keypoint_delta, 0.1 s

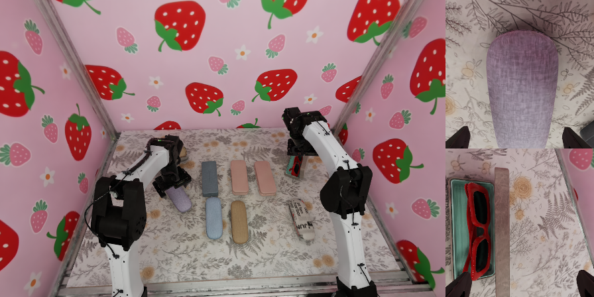R 366 671 553, 52 83 19, 82 -43 -38, 94. L -174 745 419, 0 100 -2, 80 1 59, 84. Camera 805, 1 76 65, 100 -2 0

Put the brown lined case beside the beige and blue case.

R500500500496502502504498498 L502523502499500501500500499
